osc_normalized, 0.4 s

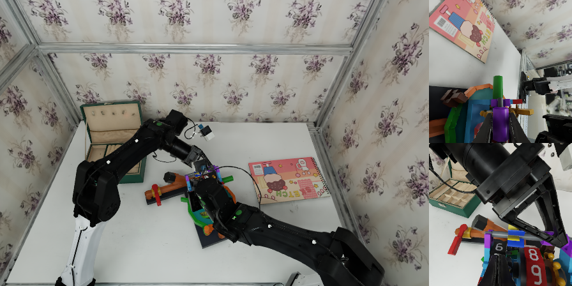R 304 -15 179, 79 43 -44, 44 -90 -8, 0. L 370 -58 174, -27 -84 -46, -61 -22 76, 17. Camera -113 -62 867, 65 -1 -76, 0 -100 2

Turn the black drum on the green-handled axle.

[0.032, 0.010, 0.015, 0.007, -0.001, 0.007, 1.00, 0.000, 0.000, 0.000, 0.000, 0.000, 0.000, 1.00]
